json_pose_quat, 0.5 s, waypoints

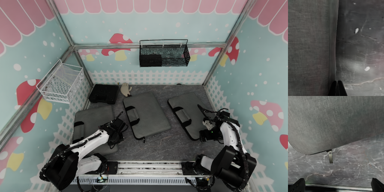R 164 -389 89, 4 0 -100, 9 -100 0, 91. L 169 229 26, 18 4 -98, 31 -95 2, 0. Camera -124 34 883, 63 1 -77, 1 -100 0
{"right": {"position": [0.164, -0.389, 0.089], "rotation": [0.001, -0.999, -0.046, -0.018], "gripper": 0.091}, "left": {"position": [0.169, 0.229, 0.026], "rotation": [0.004, -0.983, -0.158, -0.090], "gripper": 0.000}}

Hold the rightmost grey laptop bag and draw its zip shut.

{"right": {"rotation": [0.000, -0.999, -0.047, -0.019], "gripper": 0.092}, "left": {"position": [0.159, 0.249, 0.024], "rotation": [0.014, -0.986, -0.146, -0.080]}}
